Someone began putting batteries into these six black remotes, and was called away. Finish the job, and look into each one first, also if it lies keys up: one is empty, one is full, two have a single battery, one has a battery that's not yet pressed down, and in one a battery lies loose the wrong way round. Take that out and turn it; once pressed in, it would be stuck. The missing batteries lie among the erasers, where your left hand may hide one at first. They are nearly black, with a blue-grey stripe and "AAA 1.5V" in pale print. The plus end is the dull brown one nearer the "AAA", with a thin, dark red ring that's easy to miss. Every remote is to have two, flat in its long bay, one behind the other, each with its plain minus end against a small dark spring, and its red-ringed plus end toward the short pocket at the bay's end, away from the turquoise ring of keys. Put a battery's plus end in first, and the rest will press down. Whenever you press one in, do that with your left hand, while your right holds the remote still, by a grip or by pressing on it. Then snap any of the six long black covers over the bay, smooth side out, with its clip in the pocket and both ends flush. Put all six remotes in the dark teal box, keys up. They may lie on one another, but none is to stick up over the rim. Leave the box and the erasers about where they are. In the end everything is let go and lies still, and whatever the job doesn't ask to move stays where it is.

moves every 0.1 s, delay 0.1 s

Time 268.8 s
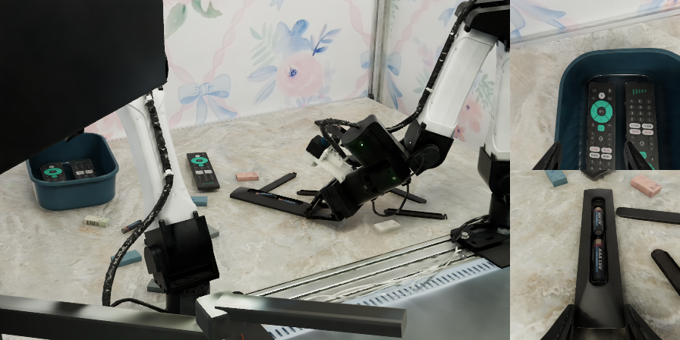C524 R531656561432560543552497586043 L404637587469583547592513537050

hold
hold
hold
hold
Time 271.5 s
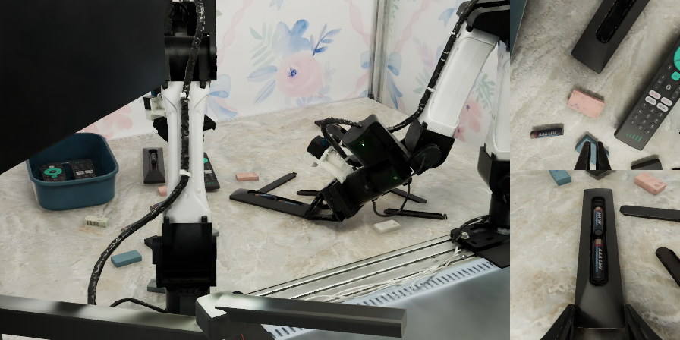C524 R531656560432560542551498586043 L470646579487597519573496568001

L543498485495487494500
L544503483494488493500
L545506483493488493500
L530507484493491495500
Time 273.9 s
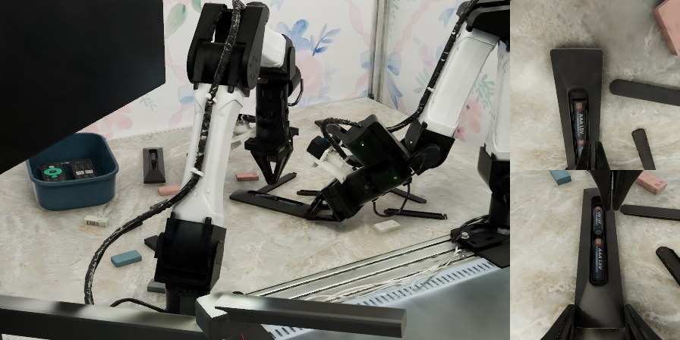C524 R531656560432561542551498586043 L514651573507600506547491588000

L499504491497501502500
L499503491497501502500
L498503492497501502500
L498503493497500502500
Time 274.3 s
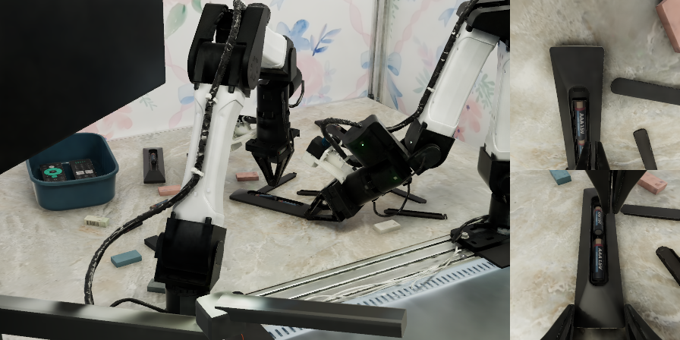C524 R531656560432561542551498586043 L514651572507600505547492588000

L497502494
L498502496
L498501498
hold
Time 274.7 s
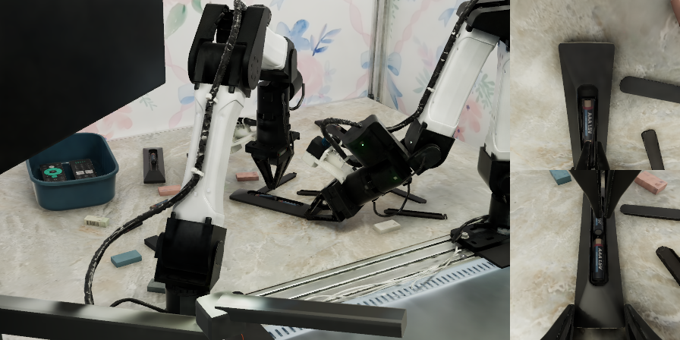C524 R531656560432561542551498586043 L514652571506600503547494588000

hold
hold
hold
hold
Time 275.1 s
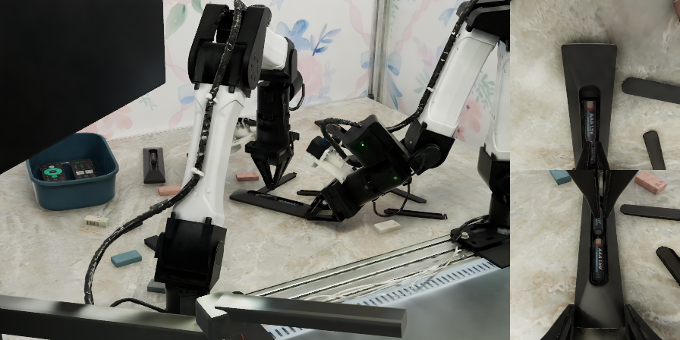C524 R531656560432561542551498586043 L514652571505600503547495588000

L500501499
L500503498
L500503498
hold
L502498503
L502497503
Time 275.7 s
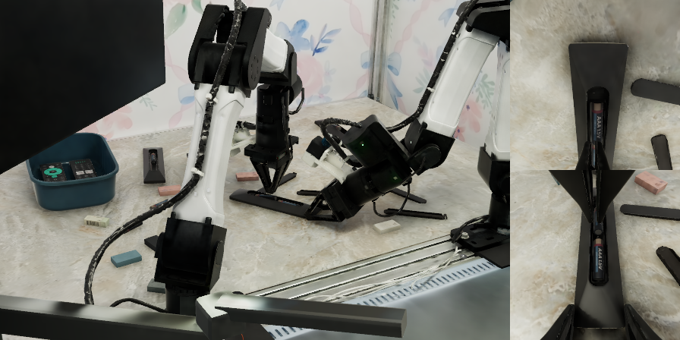C524 R531656560432561542551498586043 L513653569504600501547497588000

L502503502500501500500
L501508501498501500500
L500512500497500501500
L499517499496500501500
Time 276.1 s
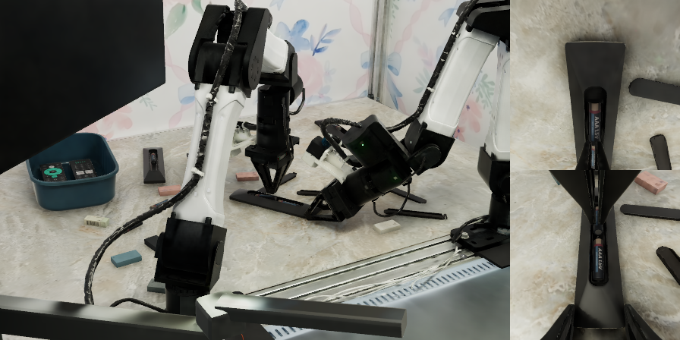C524 R531656560432561542551498586043 L513654569504600501547497588000

L498523496495500501500
L498527494494500501500
L497532492493500502500
L497528492494500502500
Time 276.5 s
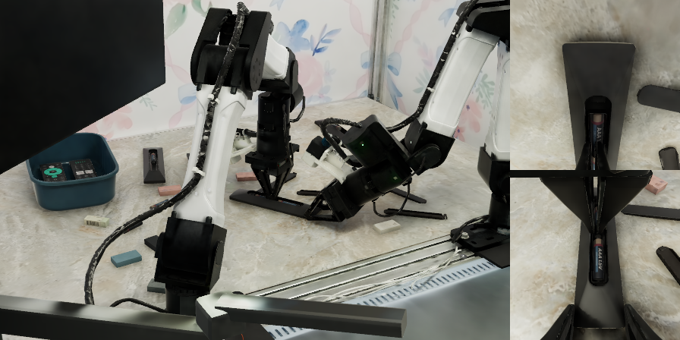C524 R531656560432561541551498586043 L513657569504600499547499588000

L497528492494500502500
L497528492494500502500
L498514496496500501500
L499501500499500500500
hold
L500502501
L500502501
L500502501
L500502501
L500502501
L500502501
L500502501
L500502501
L500502501
L500502501
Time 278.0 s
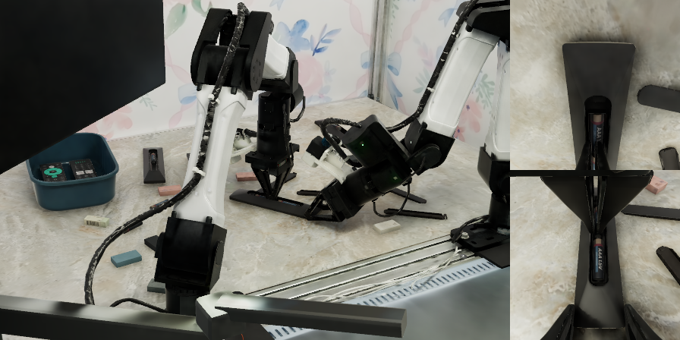C524 R531656560432561541551498586043 L513657569503600499547499588000

L500502501
hold
L500490500
L500477500
L498469505501503500500
L495463508501506500500
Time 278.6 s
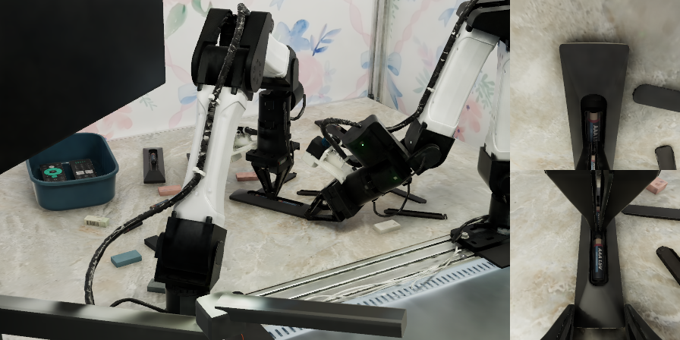C524 R531656560432561541551498586043 L514654571504600500547498588000

L495469513502512499500
L496477516502518499500
L498489519502522499514
L501494521503525499506
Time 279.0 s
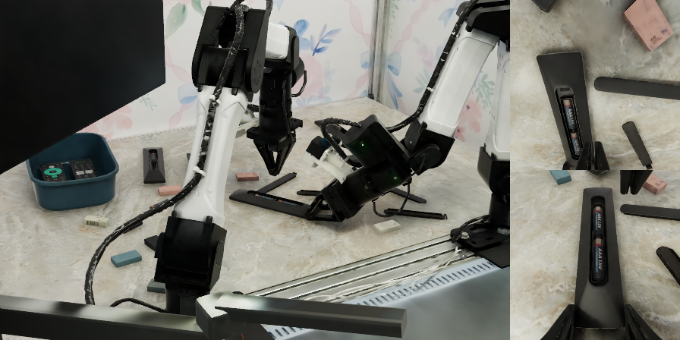C524 R531656560432561541551498586043 L514647577505600505556493582001

L505497523504526498513
L507496524505527498508
L506498525506525497522
L505498522505523497514
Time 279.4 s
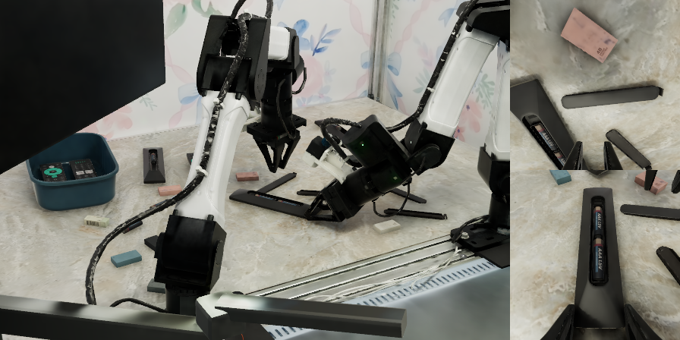C524 R531656560432561541551498586043 L516649585507599507574490566019

L504498518505520497508
L504499515505515497500
L503499511504512497500
L503499510504509497500
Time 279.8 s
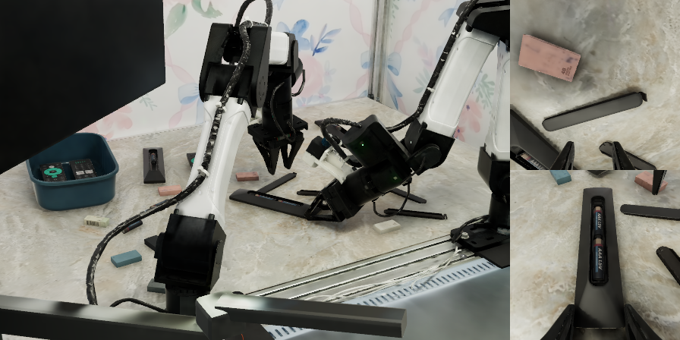C524 R531656560432561541551498586043 L516652590510599508584487552030

L502499510504507498500
L501498510504506498500
L501498510504505498500
L501498511504505497500
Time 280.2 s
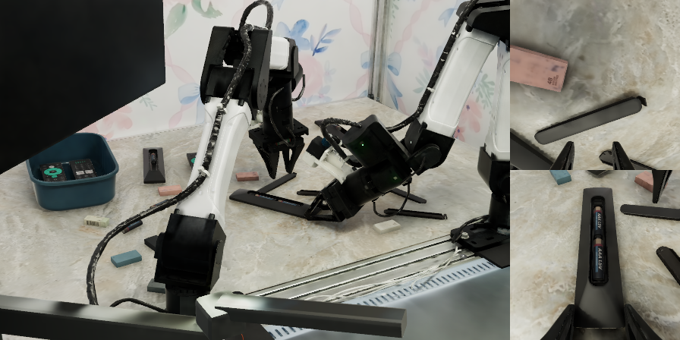C524 R531656560432561541551498586043 L517655591511599508587487547030

L501495509506525500500
L500492508508546503500
L500490507510563506500
L501489506510571507500
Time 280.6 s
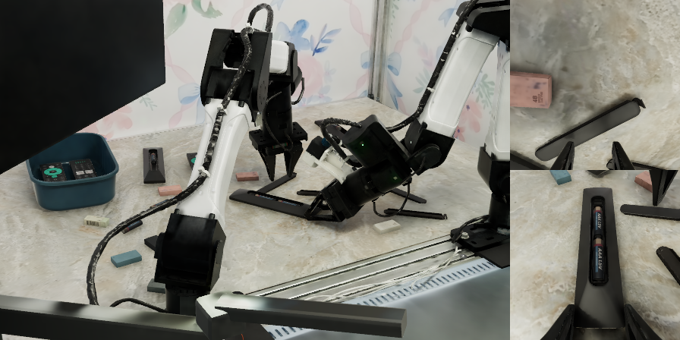C524 R531656560432561541551498586043 L516656592510599507596488524030

L501489506511576508500
L500490505511578509500
L500491503508557506500
L500491503506536503500
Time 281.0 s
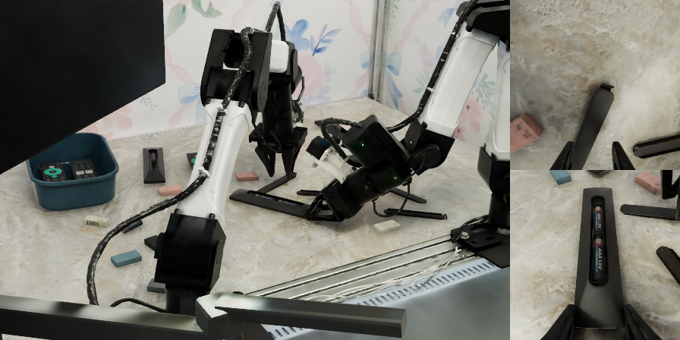C524 R531656560432561541551498586043 L514656593508599507590496457030

L500491503504519501500
L500491503503510499500
L500491503503506499500
L500491503503503498500
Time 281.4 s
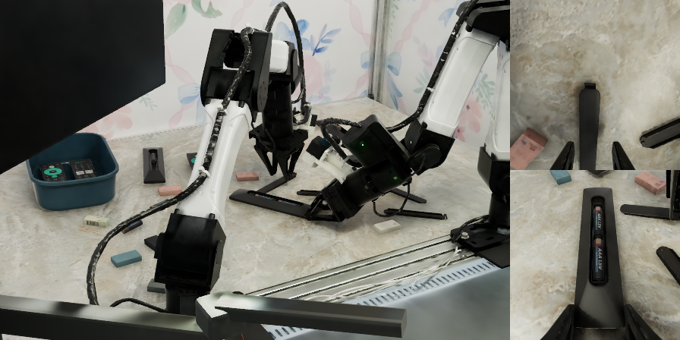C524 R531656560432561541551498586043 L514656594507599507578499437030

L500491503502501498500
L500491503
L501491502
L502492502
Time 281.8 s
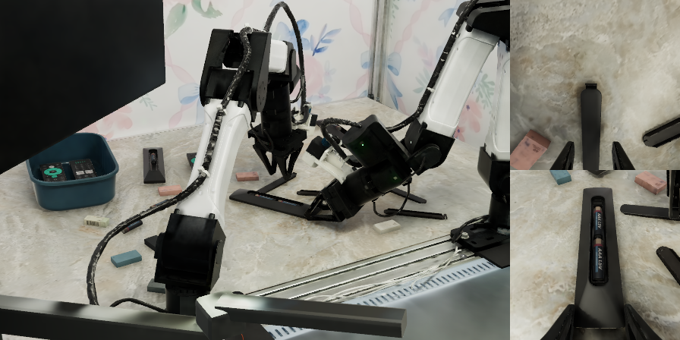C524 R531656560432561541551498586043 L513656594508599508577499436030

L502492501
L501492501
L501493501
L501493501
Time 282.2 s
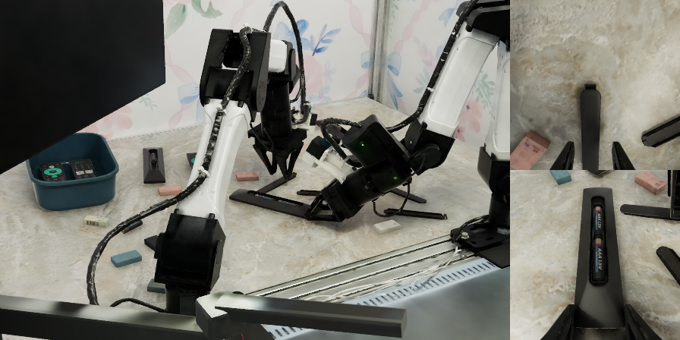C524 R531656560432561541551498586043 L514656594509599508577498436030

L500493501
L500494500
L500496500
hold
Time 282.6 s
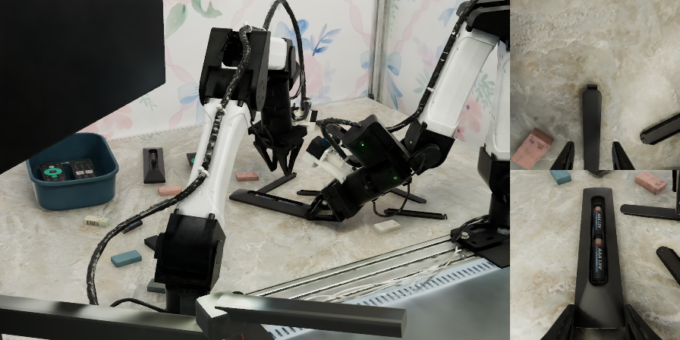C524 R531656560432561541551498586043 L514654595509599509577499436030

hold
L500502499
L500503499
L500503499
L500502499
L500502499
L500502499
L500502499
L500502499
L499508500
L499513500500501500500
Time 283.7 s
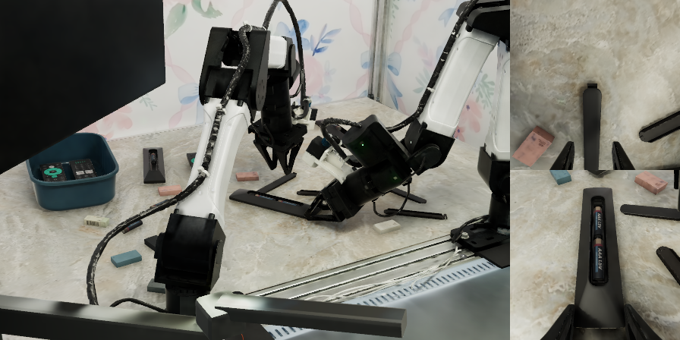C524 R531656560432561541551498586043 L514654595509599509577499436030

L499516501
L499513502
L499510504
L499511504
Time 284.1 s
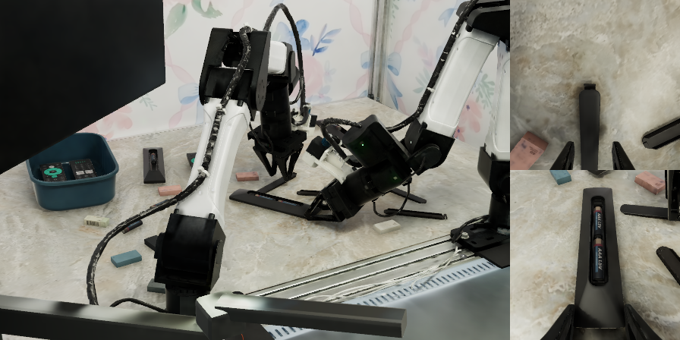C524 R531656560432561541551498586043 L514657594509599509577498436030

L499513503
L499511503
L498512502
L498513501
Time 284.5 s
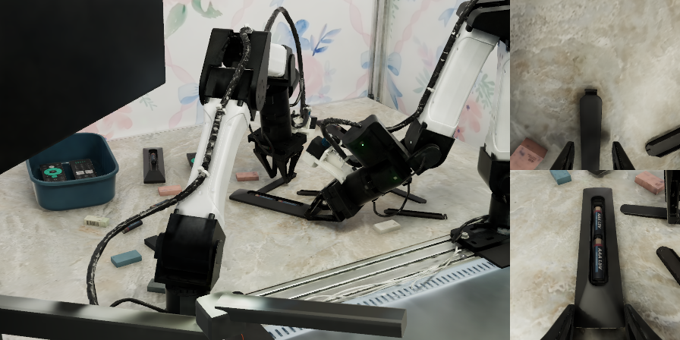C524 R531656560432561541551498586043 L514658595509599510577499436030

L498512500
L498509501
L498508501
L498508501
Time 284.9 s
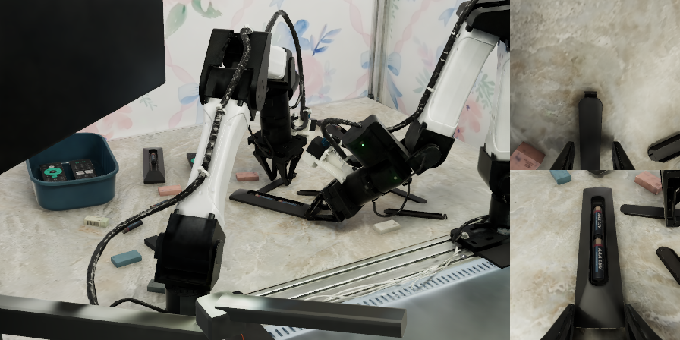C524 R531656560432561541551498586043 L514660595509599510577499436030

L498507500
L498506500
L499506499
L500506498
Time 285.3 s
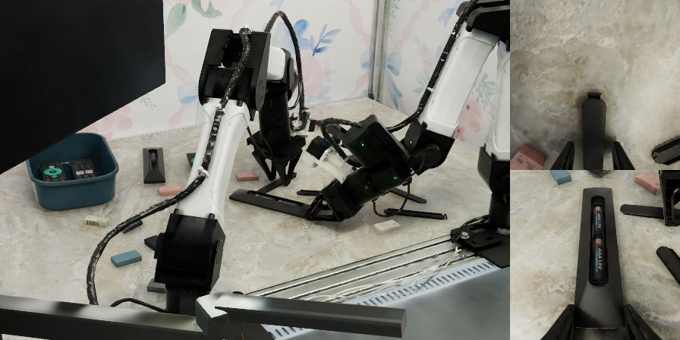C524 R531656560432561541551498586043 L513660595510599510577499436030

L500505498
L500504499
L500504499
L501503499
L501503499
L500503499
L500502499
L500502499
L500502500
L500502499
L500502499
L500502499
L500502499
L500502499
L500502499
L500502499499501500480
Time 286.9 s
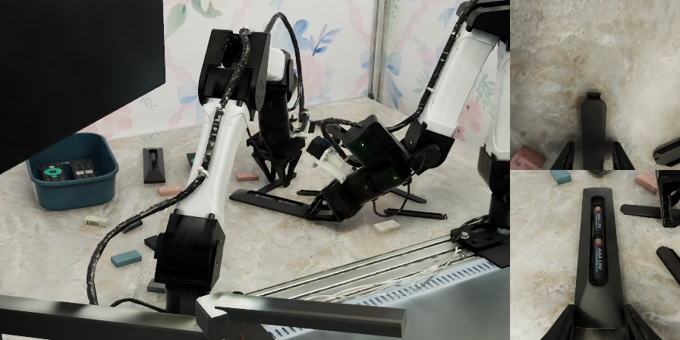C524 R531656560432561541551498586043 L513661595510599510577499436030

L500502500499501501480
L499502500499500501489
L499502499499500501494
L499502498499500501494
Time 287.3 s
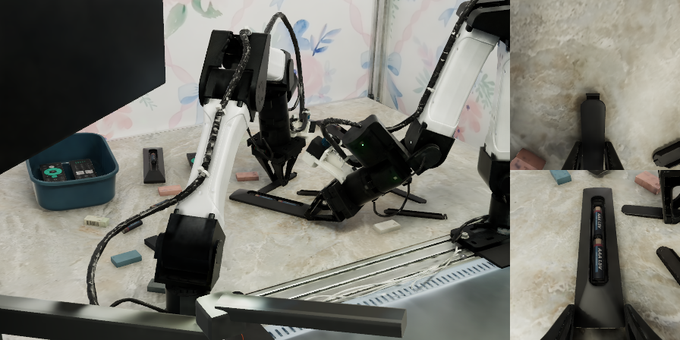C524 R531656560432561541551498586043 L514661596510599510577498436016

L499502498499500501494
L499493498499500501504
L499484499
L499470499
L499458499
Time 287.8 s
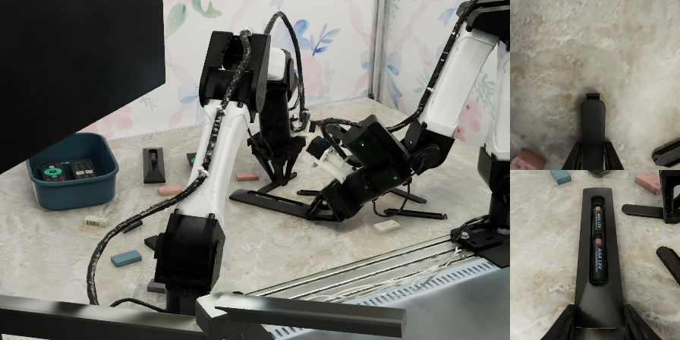C524 R531656560432561541551498586043 L514660595510599508577498436016

L499460500500479497500
L500468501498457494500
L500479499495439492500
L500480501495429490500
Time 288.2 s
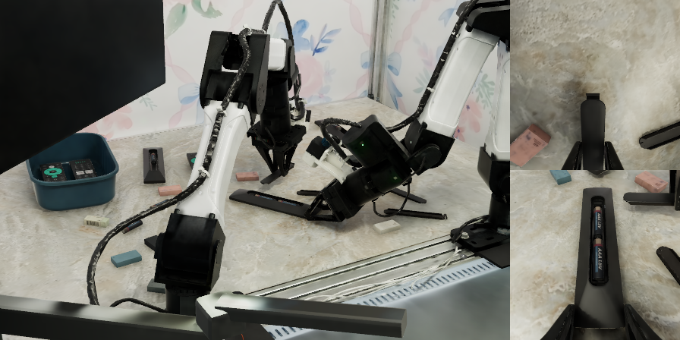C524 R531656560432561541551498586043 L514655594510599506588494453016

L501479504496424490500
L501480505496421490500
L500476498499437493500
L498472491501453496500
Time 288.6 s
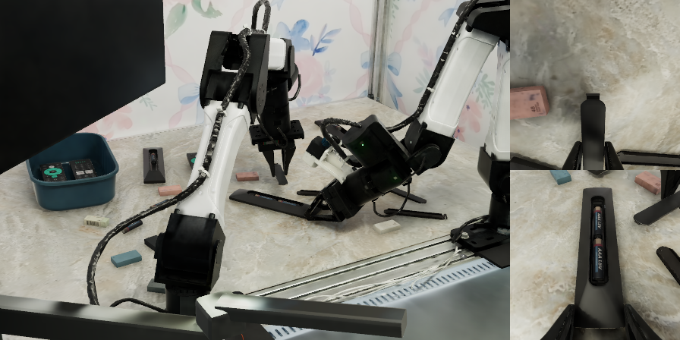C524 R531656560432561541551498586043 L515655592512599505597487520016

L495471484503464500500
L495462484507469502500
L497457486510471503500
L498459486511473504500
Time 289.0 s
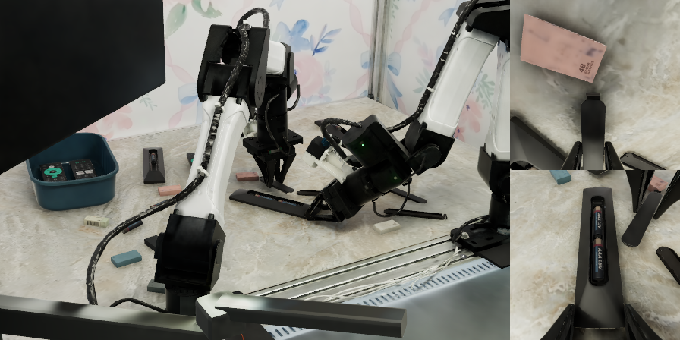C524 R531656560432561541551498586043 L514656584508600501584493554017

L497465485510473504500
L495471484509473505500
L495474484509473505500
L495475484510473505500
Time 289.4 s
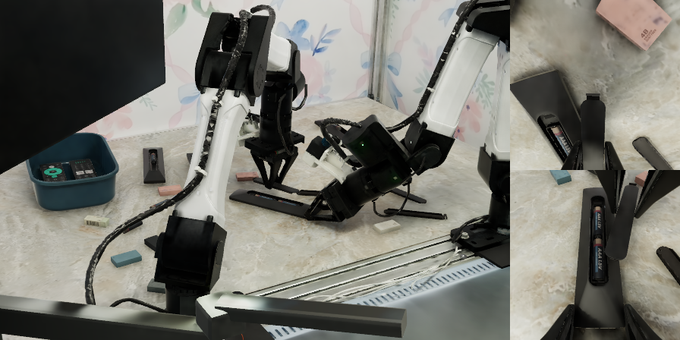C524 R531656560432561541551498586043 L513654577501600503569497572017

L498479487510477504500
L500481491510481503500
L502483496510485502500
L501483499509489501500
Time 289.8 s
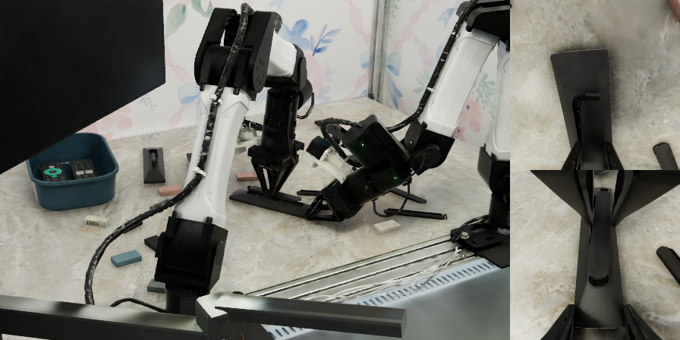C524 R531656560432561541551498586043 L513655571495600504554499584017

L501486499506493500500
L500486500505496500500
L500487500504497500500
L499490498503498501500
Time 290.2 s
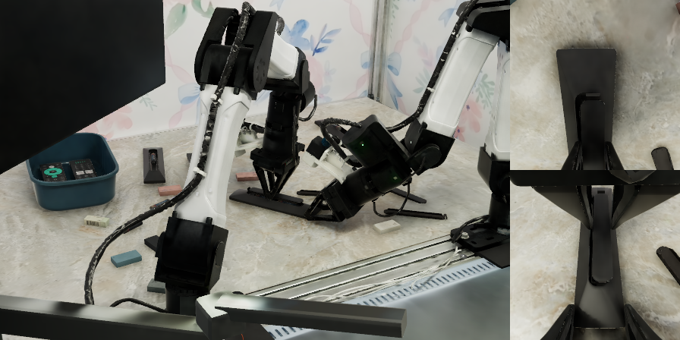C524 R531656560432561541551498586043 L514656571494600506549498587017

L499492497502498501500
L499493497
L499494496501498501500
L499496496
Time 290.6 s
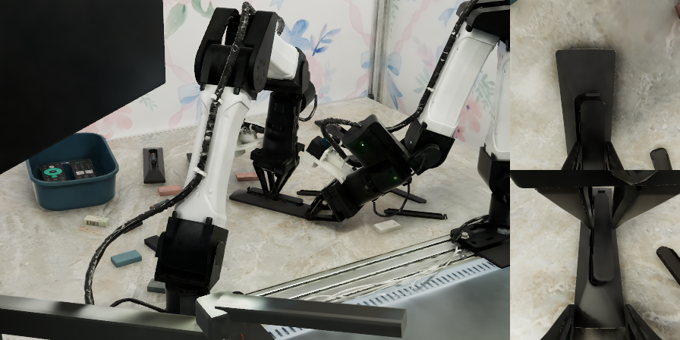C524 R531656560432561541551498586043 L514656571494600507548497588017

L499496496
L499496496
L499496496
L499496496
L499496496
L500496496
L500496496
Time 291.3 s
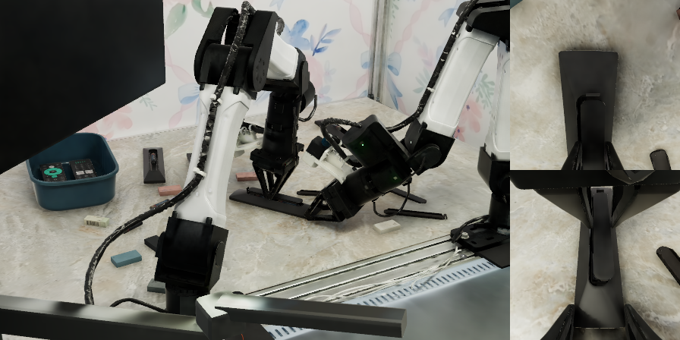C524 R531656560432561541551498586043 L513656571493599508546496588017

L500496496
L500496497
L500497497
L500497498
